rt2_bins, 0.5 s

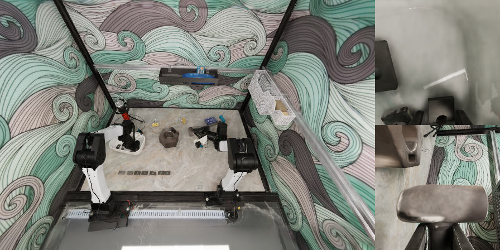R 383 -197 154, 55 81 -19, 17 12 98, 20. L 362 216 18, -3 -16 -99, -47 -87 16, 31. Camera -146 -61 882, 62 -10 -77, -12 -99 3

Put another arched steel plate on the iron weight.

0 128 128 128 128 128 128 255 128 129 128 128 128 130 220
